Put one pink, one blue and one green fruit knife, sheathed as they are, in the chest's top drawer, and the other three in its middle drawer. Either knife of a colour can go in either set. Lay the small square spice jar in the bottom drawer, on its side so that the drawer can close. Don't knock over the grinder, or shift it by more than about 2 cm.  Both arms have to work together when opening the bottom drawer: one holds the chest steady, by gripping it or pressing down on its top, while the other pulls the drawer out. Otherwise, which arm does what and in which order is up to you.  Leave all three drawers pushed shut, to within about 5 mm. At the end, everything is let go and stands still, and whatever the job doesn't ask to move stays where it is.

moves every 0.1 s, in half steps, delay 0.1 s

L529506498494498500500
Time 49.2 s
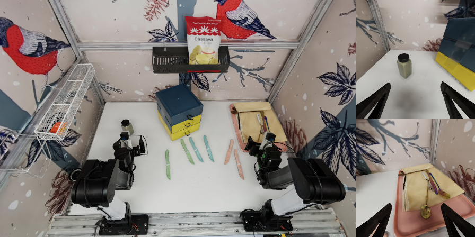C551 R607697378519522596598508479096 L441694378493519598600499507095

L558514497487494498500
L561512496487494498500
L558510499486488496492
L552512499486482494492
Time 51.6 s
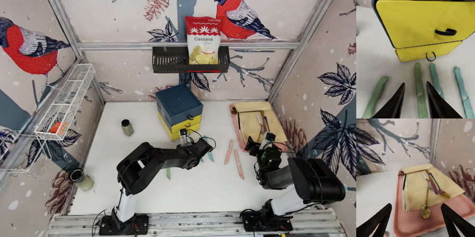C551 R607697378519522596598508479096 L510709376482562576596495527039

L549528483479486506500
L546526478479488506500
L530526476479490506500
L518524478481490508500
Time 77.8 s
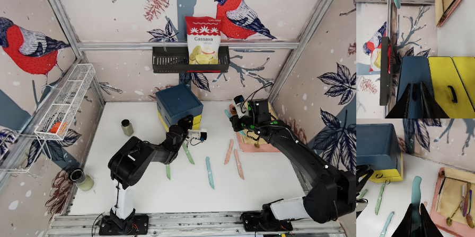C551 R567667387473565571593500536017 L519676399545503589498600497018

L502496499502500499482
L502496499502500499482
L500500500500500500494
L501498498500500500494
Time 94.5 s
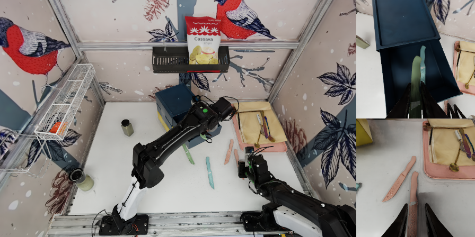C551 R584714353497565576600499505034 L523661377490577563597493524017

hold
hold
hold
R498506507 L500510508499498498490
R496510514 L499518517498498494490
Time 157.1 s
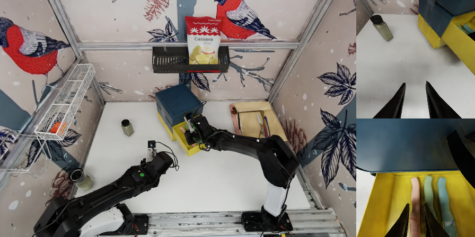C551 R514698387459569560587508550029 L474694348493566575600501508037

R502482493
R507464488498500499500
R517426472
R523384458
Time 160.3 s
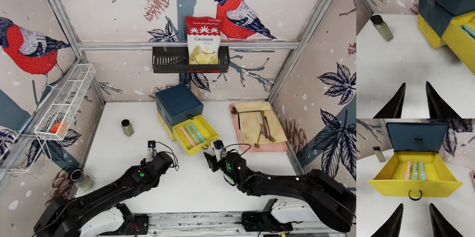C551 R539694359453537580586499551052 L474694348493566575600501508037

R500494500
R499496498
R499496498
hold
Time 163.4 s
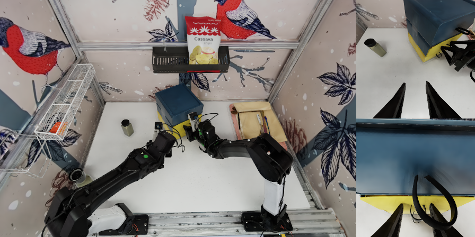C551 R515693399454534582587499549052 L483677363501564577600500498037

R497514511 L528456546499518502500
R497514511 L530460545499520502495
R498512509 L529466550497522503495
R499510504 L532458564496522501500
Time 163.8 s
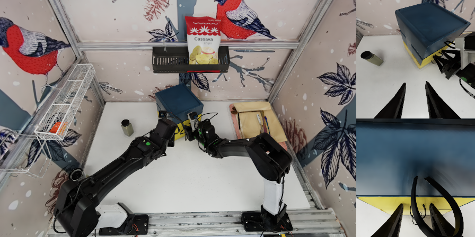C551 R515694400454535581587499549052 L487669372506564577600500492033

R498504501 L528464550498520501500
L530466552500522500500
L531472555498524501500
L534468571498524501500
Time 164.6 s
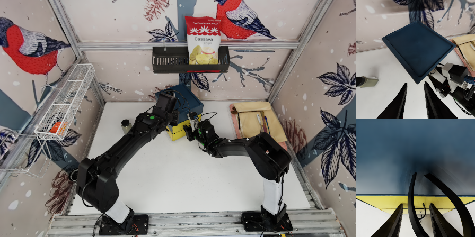C551 R515695400454536581587499550052 L494659393518564575597500477029

R512498478 L531490562500522500500
R521496465 L532498559500524500500
R526488455 L533508561500526500500
R533484444506500505500 L538512578502526499500
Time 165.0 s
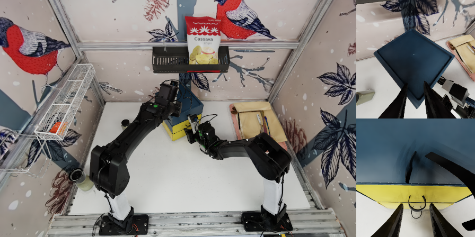C551 R518700396455540580587499550052 L498658404524564573595501468029

R523472460508500506500 L530512558501522498500
R513494473511500507500 L521524529499516498500
R506524484513500509500 L515528508501512498500
R505550482511500507500 L512530507503510497500
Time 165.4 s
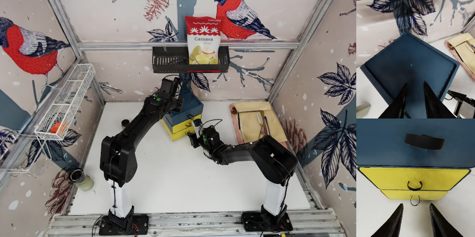C551 R521700392454537581587499550052 L501662411528564571593500463029

R504572480508500506500 L510540505503508497500
R505562482510500505500 L507530504503506497500
R502540485513500509500 L506518505505506496500
R500522487513500509500 L504522499501506498500
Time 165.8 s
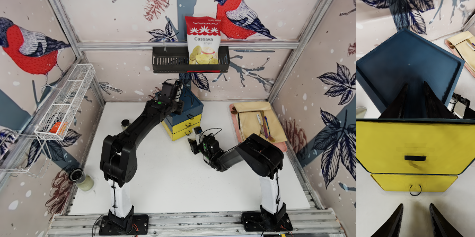C551 R522715390453537581586499550052 L502666412530563572592501462029

R500504487511502507500 L500524494
R501492489508502506500 L499534490496504499500
R501488489507502504500 L496542487494504500500
R505494490 L495548485492504502500
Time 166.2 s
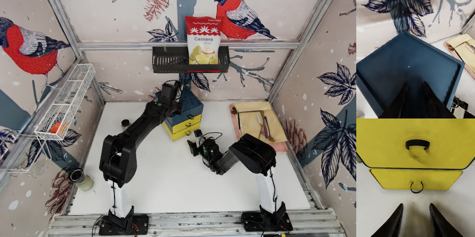C551 R521715390452532582586500551052 L502666413531560574592501461029

R507500488 L495552485490504503500
R507504488 L495556483489504503500
R507506489 L494562481487504504500
R505502494 L494568479485504505500
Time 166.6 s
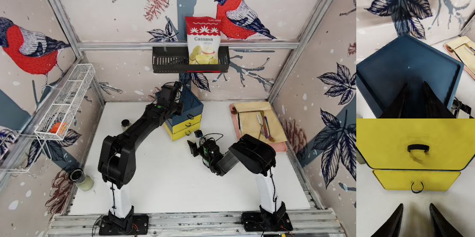C551 R521715389452531582586499550052 L502666413532557576592501461029

R504500499 L494570479483504505500
L494570479481504506500
L494570479479504506500
L493572477479504506500
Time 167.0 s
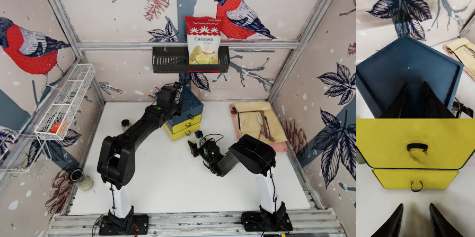C551 R522715389453531583587499550052 L502666413532555577592501461029

L493572477479504506500
L494568479479504508500
L494568479478504509500
L494568479477504507500
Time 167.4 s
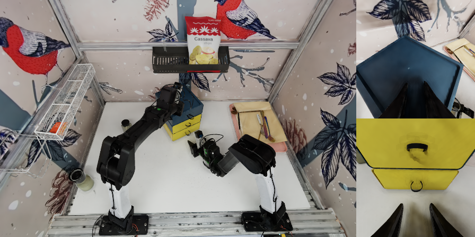C551 R522715389453531583587499550052 L502666413533554578592501461029

L494568479477504507500
R496500507 L494566479477504507500
R491500513 L494568479478504509500
R482498530 L494568479478504509500
R474498545 L494568479478504509500
R473500550 L494568479477504507500
R475506543 L494568479477504507500
R481512535495500497500 L494568479477504507500
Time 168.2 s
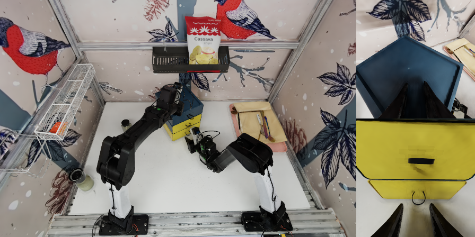C551 R517713395453528583587499549052 L502666413533554578592501461029

R487512533495500497500 L494568479478504509500
R494510523495500497492 L494568479478504509500
R499508517495500497492 L494568479478504509500
R501508510495500497495 L494568479477504507500
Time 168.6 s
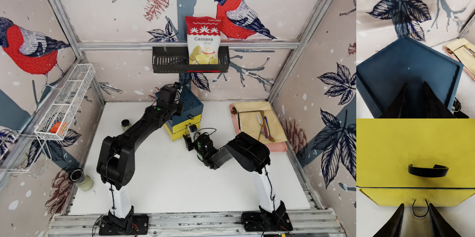C551 R515714398453530583587499549044 L502666413533554578592501461029

R501506510 L494566479477504507500
R501502510 L494566479477504507500
R499502511 L494568479478504509500
R500500508500500500494 L494568479478504509500
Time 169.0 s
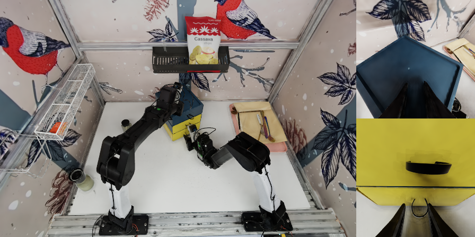C551 R515715399454531583587499549044 L502666413533554578592501461029

R499502504500500500494 L494568479478504509500
R500504500 L494568479477502507500
L494568479477502507500
L494568479477502507500
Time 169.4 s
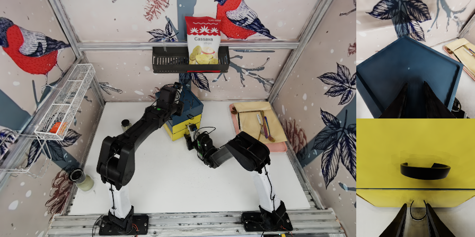C551 R515715399454531583587499549038 L502666413533554578592501461029

L494568479478504509500
R498498501500498500462 L494568479478504509500
R498498501500498500462 L494568479478504509500
R493498498501498502471 L494568479477502507500
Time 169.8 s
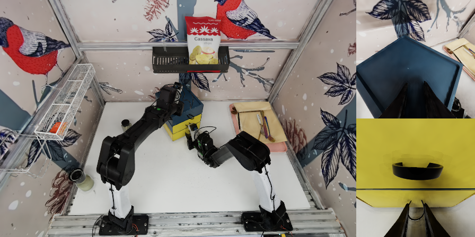C551 R516715400454531583588499548030 L502666413533554577592501460029

R495498497501498502471 L494566479478502509500
R498500499501498502471 L494566479478502509500
R500498492 L492566479478502509500
R502498487 L494566479478502509500
R515500466 L494566479477502507500
R526500446 L494566479477502507500
R538498426 L494566479478502509500
R544498416 L494566479478502509500
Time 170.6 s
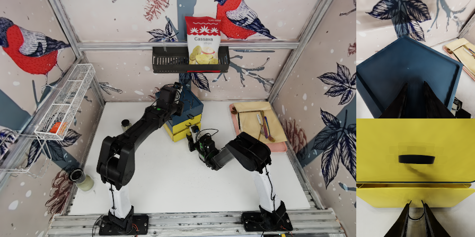C551 R519715395454530584587499549030 L502666413533554577592501460029

R537498428 L494566479478502509500
R537498428 L494566479478502509500
R538498424 L494566479478502509500
R535498429 L494566479478502509500
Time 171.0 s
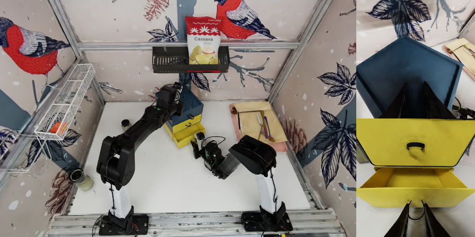C551 R526715384454530584587499549030 L502666413533554577592501460029

R536496426 L492566479478502509500
R538496424 L494566479478502509500
R535496429 L494566479477502507500
R532494432 L494566479477502507500
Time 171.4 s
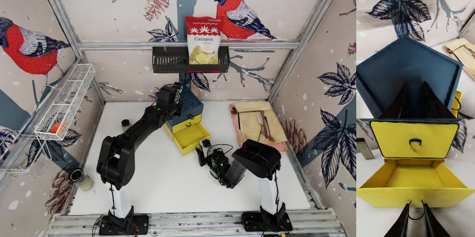C551 R532715373454530583587499549030 L502666413533554577592501460029

R532494434 L494566479478502509500
R528494441 L494566479478502509500
R521494452 L494566479478502509500
R512494469 L492566479478502509500
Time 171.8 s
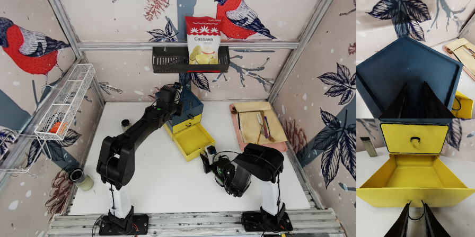C551 R536715366454531583587499549030 L502666413533554577592501460029

R506494479 L492566479478502509500
R502494485 L494566479478502509500
R502494487 L494566479477502507500
R502494487500500500520 L494566479477502507500
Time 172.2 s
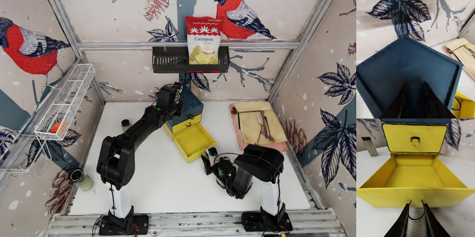C551 R536715365454531583587499549030 L502666413533554577592501460029

R502494487500500500520 L494566479478502509500
R501494489500500500518 L494566479478502509500
R506492500 L494566479478502509500
R508494506 L494566479478502509500
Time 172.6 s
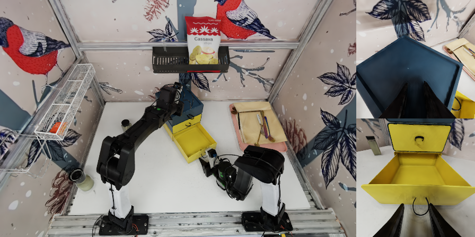C551 R535715362452531582586499551048 L502666413533554577592501460029

R508498506 L494566479478502509500
R515500494498504499500 L493546477478502509500
R517500480 L491528476478502509500
R522500470495502497500 L489498472477502507500
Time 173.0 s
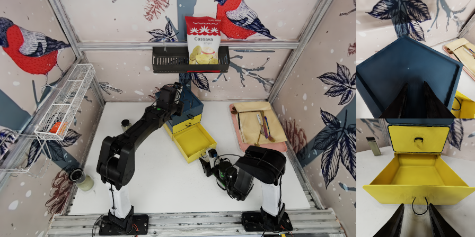C551 R537714361453532582587499550048 L502666412533555577592501460029

R522500468 L490468474481502506500
R518498470498502499500 L491450478487502504500
R511500480 L487424483496498501500
R504498493 L482400489506494498500
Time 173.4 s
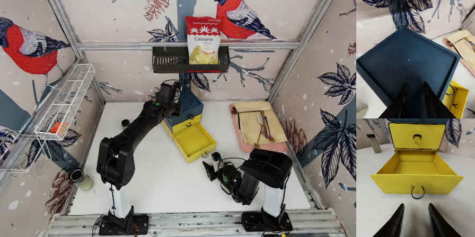C551 R540715356453534581586499550048 L500664407530566569592500460029

R501496502 L482406495510494497500
R501496504 L457418490516480497500
L432430483522468498500
L433434485524468497500
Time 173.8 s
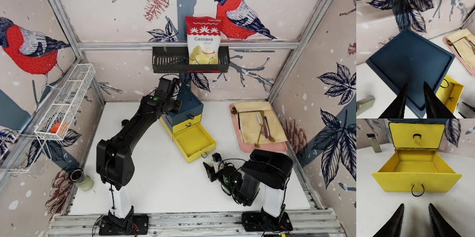C551 R540715356454534582587499550048 L496660404524569568593502464029

L426432489532462495506
L422432496538458495506
L438440502536464494500
L435444507538460493509
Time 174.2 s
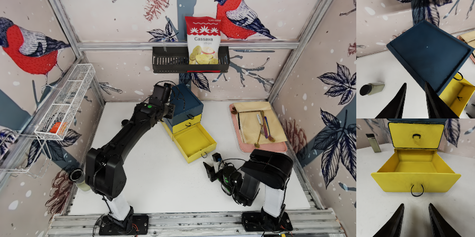C551 R541715356454534582587499549048 L484662398510568573598508480034

L432448510542456494509
L444448508538464493505
L440454510540462494510
L438458514544458493510
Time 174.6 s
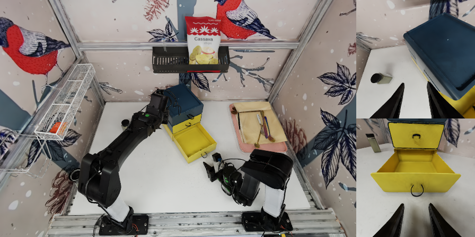C551 R541715356454534582587499549048 L476666397496563577599512496047

L445460512541464492505
L446466514542460494510
L444470517546458493509
L450466515544462493505
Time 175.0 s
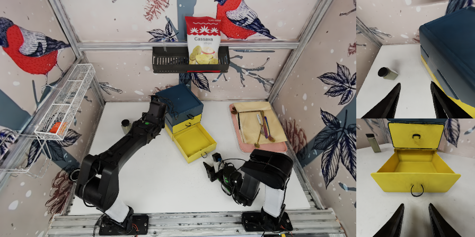C551 R541714356454534582587499549048 L468674395481558579598515513060

L450476515544460493510
L447476520546458493510
L451482519544462493505
L450500521540460494509
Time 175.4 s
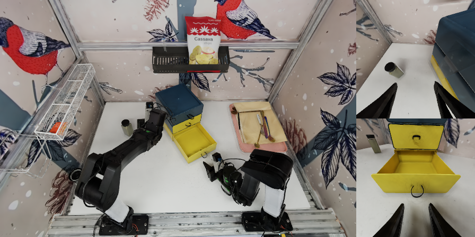C551 R540714356454534582587499549048 L461681394467550580594516529069

L450512521538458495509
L454510522538460495505
L454514520538460495500
L452514521541458496500
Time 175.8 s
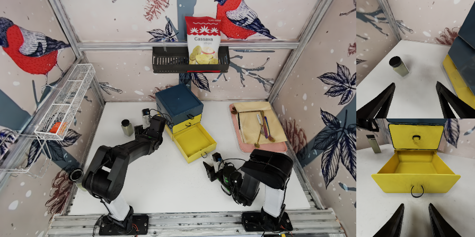C551 R540714356454534582587499549048 L454691394453545576588516545078

L454510522541460496500
L454512520539460497500
L458506519539462497500
L462502520539464497500
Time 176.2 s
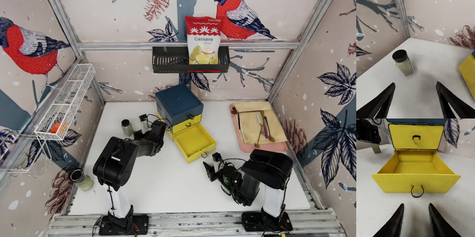C551 R540714356454534582587499549048 L448701395440538570579515560078

L468496518536470495500
L472488519534474496500
L477478520534476496500
L481476520530480497500
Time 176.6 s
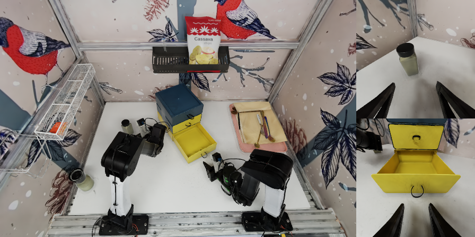C551 R540714356454534582587499549048 L443707395432534565571513569078

L486474523530482495500
L488472524528484496500
L488472524528484496500
L488474522526484496500
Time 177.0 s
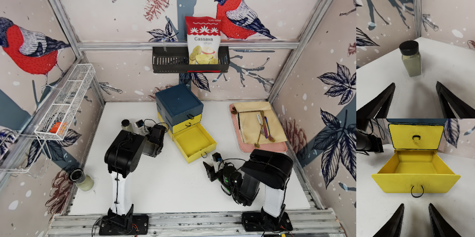C551 R540714356454534582587499549048 L441709396428532562568511573078

L489476520524486497500
L491472519524488497500
L495468518522490498500
L497464518522492496500
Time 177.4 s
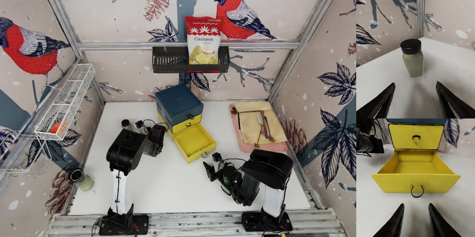C551 R540714356454534582587499549048 L440710396426530560565510575078

L497464520522492496500
L499466519522492496500
L499466519520494496500
L498472515518494497500
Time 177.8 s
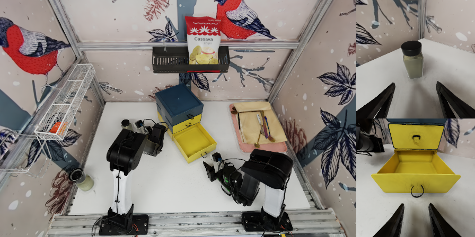C551 R540714356454534582587499549048 L440708398425528560564506576078

L498482507510496499500
L499490502506498500500
L501494502
hold
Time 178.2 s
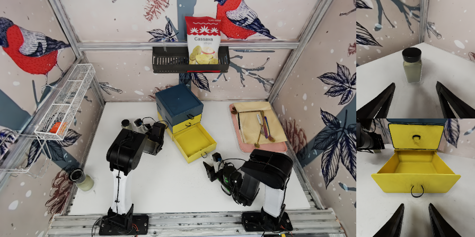C551 R540714356454534582587499549048 L440706398424526560563502578078

hold
hold
hold
L487504504
L474508510501504504500
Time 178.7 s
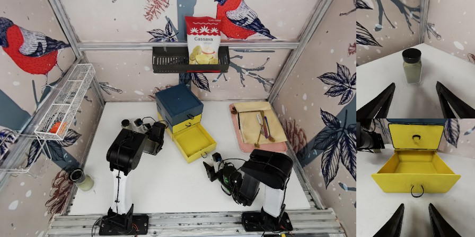C551 R540714356454534582587499549048 L440706399424525560562501578078

L455514518504506507500
L445524525503508510500
L449526532503510510500
L458518540505510509500
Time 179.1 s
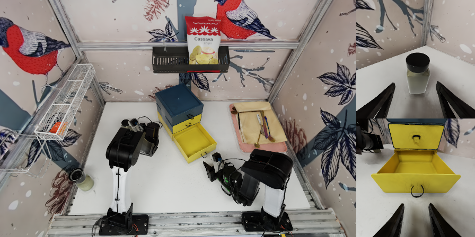C551 R540714356454534582587499549048 L430708401422521559561502579078

L469508543507512508500
L476504545509512508500
L489496534508510506500
L501494525505510503500
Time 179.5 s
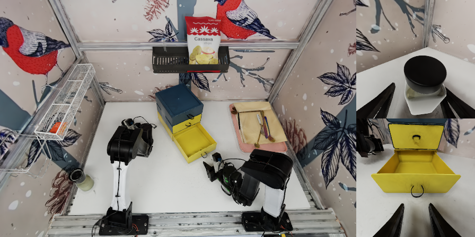C551 R540714356454534582587499549048 L423711406422516560561503579078

L509494516502510501500
L510496512502508499500
L509500510502508499500
L509500510500506500460
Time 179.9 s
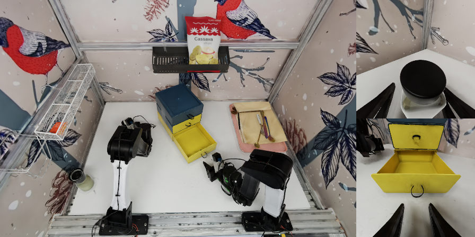C551 R540714356454534582587499549048 L423710407423515562563502578078

L509500508500506500460
L506504505500504500460
L504504501500502500460
L502504501500502500460
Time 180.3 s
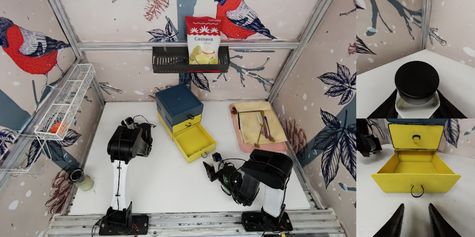C551 R540714356454534582587499549048 L424710408424515563564501577047

L502504499498502501460
hold
hold
L501488498
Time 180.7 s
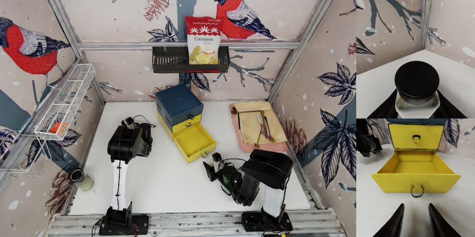C551 R540714356454534582587499549048 L424710408424515564564501577047

L499474498
L506452492494502502490
L511430486490506501490
L528420469482516503490
L544418458478526504490
L562430450473532508490
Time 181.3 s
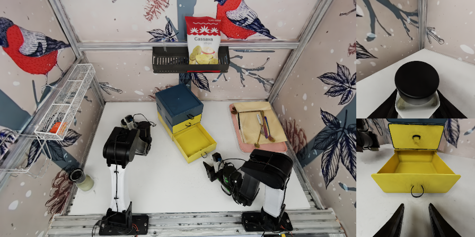C551 R540714356454534582587499549048 L427702404429520567570510571047

L568444448469534509490
L549462462477524507490
L547464461476524505490
L552464457473524506490
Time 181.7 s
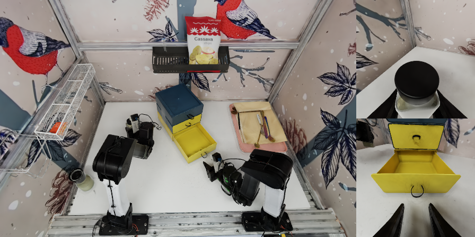C551 R540714356454534582587499549048 L437697398439528574580521557047

L544466460479520506490
L554460459479522506490
L555464454475524507490
L545470455477520507490
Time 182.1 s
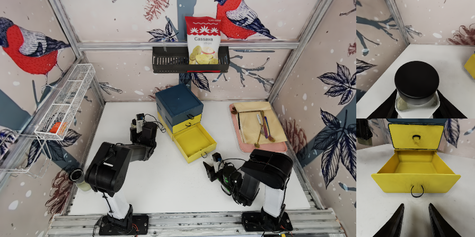C551 R540714356454534582587499549048 L446694393449537578586531542047

L551464455477522507490
L555464454475522507490
L551464462479518506490
L559454466480520504490
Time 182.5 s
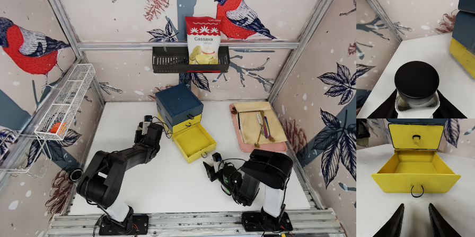C551 R540714356454534582587499549048 L456692386459548578589539523047

L561450467480522504490
L550454471483518505490
L555454467483520505490
L559456466479520506490
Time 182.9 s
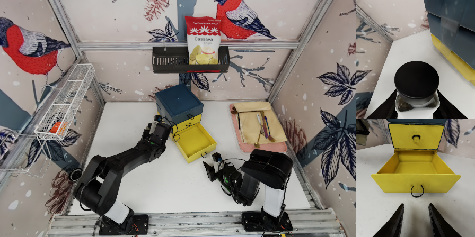C551 R540714356454534582587499549048 L466690382467556576590544507047

L552458470482518503490
L558458472480520504490
L560466470477522507490
L548472473481518506490
